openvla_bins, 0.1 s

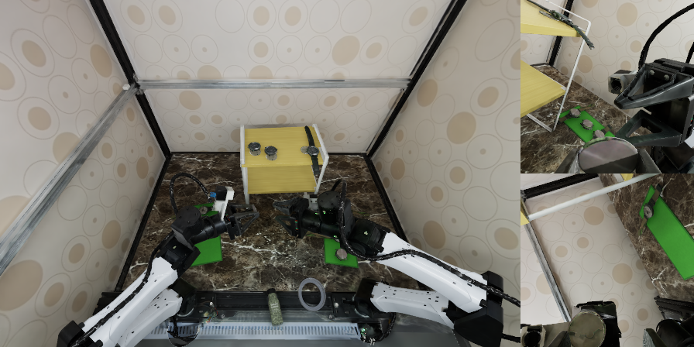R 56 118 654, -81 -12 58, 17 89 42, 50. L -23 115 643, 92 -30 25, 36 39 -85, 39. Camera 876, 1 -64 -77

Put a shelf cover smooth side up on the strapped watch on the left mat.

132 122 128 133 139 121 133 121 126 137 123 120 134 96
